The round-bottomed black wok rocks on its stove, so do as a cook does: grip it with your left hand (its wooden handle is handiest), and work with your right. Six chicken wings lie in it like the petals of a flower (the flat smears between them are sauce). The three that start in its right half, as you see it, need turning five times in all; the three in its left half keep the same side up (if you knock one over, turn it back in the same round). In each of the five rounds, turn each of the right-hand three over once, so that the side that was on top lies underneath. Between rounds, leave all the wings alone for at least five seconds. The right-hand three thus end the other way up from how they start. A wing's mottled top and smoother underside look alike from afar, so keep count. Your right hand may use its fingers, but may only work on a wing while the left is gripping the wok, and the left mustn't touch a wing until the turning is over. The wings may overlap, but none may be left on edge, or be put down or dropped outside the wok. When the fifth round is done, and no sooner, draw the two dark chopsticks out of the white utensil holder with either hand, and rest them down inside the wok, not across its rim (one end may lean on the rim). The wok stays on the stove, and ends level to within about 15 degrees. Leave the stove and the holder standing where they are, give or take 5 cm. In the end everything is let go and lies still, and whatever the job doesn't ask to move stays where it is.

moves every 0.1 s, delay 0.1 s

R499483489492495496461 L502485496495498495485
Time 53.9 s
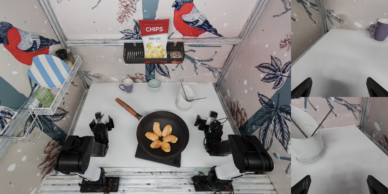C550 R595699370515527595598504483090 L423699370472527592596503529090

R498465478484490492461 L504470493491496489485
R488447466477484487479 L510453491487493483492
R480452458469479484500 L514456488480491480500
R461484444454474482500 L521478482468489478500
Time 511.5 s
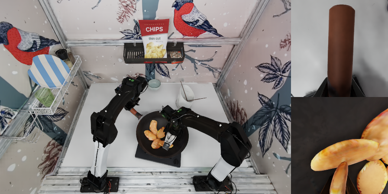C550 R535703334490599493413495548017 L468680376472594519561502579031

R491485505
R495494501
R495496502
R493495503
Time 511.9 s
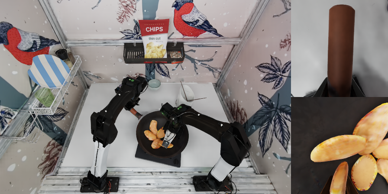C550 R534700334490599494413494548017 L468680377472594519561502579031

R493496504
R493496504
R495497504
R496498503
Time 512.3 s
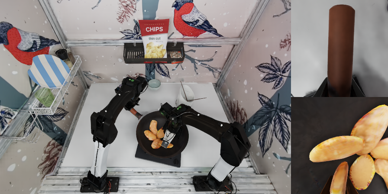C550 R533699335490599495413494548017 L468680377472594519561502579031

R497499503
R498499502
R499500502
hold
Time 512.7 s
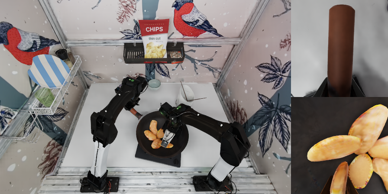C550 R532699335490599495413493549017 L468680377472594519561502579031

hold
hold
hold
hold
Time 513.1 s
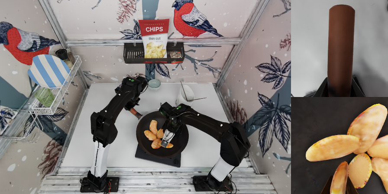C550 R532699335489599496413493549017 L468680377472594519561502579031

R500499499496509500500
R500497499492517500500
R500495498488527499500
R501495494485533499500
R505496491482538497500
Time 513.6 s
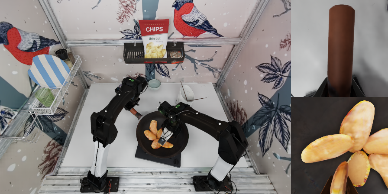C550 R531698336489599494421495561017 L468680377472594519561502579031

R507497489480540496500
R507498488478542495500
R507499487477544494500
R507499487477545492500
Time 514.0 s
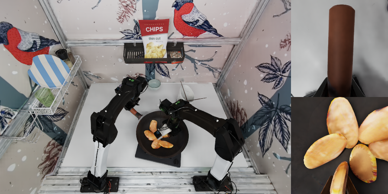C550 R532698335488598483449508585017 L468680377472594519561502579031

R506499487477545491500
R505499487477544490500
R505500487477543489500
R504500488477541488500
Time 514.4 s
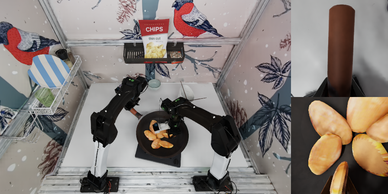C550 R533698334487595473484525595017 L468680377472594519561502579031

R504500489478540487500
R502500490479536487500
R502499490480534488500
R504504489482525492500
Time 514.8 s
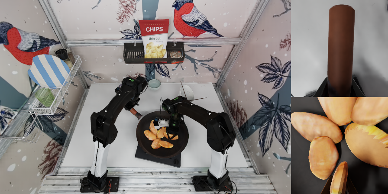C550 R534700332486591460527542587017 L468680377472594519561502579031

R507508488484518496500
R508509489488511499500
R508511488490507500500
R506507489492504499514
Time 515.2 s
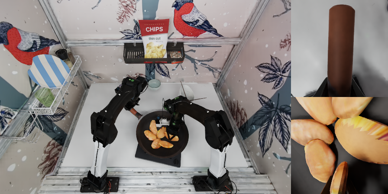C550 R534702332481587455542549576017 L468680377472594519561502579031

R505504489493502498507
R502493497494501498500
R499482505494501498500
R500482511495501499500
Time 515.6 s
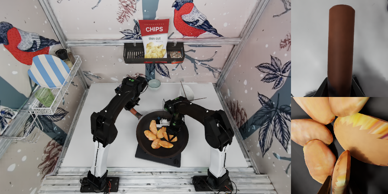C550 R534702332481586453543550575024 L468680377472594519561502579031

R500500500500500500500
R500500500500500500500
R501501498
R498494503
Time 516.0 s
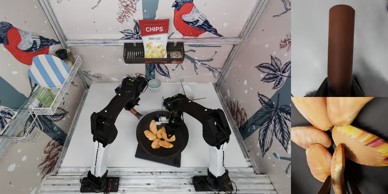C550 R533701335481586453544550574024 L468680377472594519561502579031

R500496500
R501498499
R501498499
R503496503
R504495508
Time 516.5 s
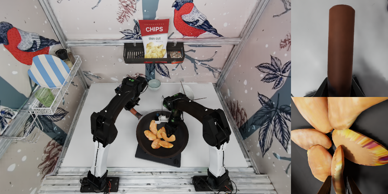C550 R532700336480587455543549575024 L468680377472594519561502579031

R505492510499500500507
R506492509498500499507
R507496504497499498500
R507498499496499498500
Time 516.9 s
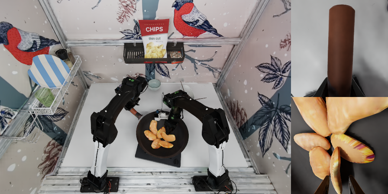C550 R531697340478588457543548576030 L468680377472594519561502579031

R506501496496499498500
R506502496496499499500
R505502497497499499500
R505502497497499499500
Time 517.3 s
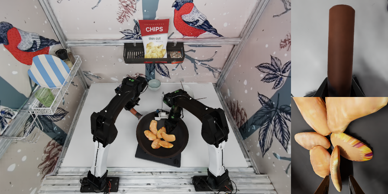C550 R532696340479587456544548576030 L468680377472594519561502579031

R504501498
R503501499
hold
hold
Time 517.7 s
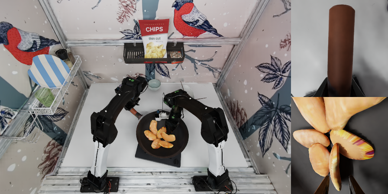C550 R533697340480587454544550575030 L468680377472594519561502579031

hold
hold
R500492496509497498494
R501484491517493496494
R502479486526490493488
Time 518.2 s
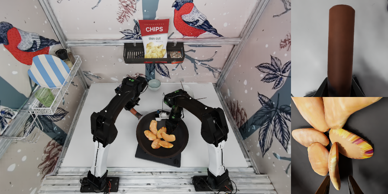C550 R534697339482588455543548576026 L468680377472594519561502579031

R500474483532487492488
R500484485535487490489
R502497489536488488492
R503511494534490488493
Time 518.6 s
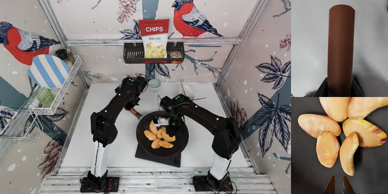C550 R534691331496598479531522593009 L468680377472594519561502579031

R502515498533491489495
R499509507526496494500
R496502512519500499500
R495496515513503503500
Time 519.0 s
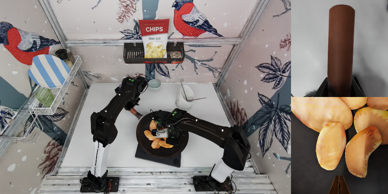C550 R536696326511599501519497598000 L468680377472594519561502579031

R496496510509503504500
R497496506507503504500
R497496504506502504500
R497496503504502503500
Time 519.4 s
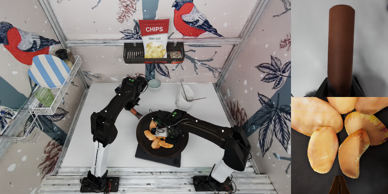C550 R536696328511599508520490597000 L468680377472594519561502579031

R497498502503501502500
R498500501
hold
hold
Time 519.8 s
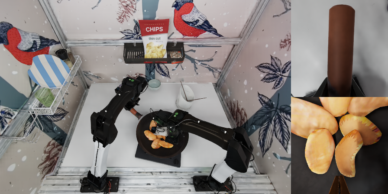C550 R535695329509599511522487597000 L468680377472594519561502579031

hold
hold
hold
hold
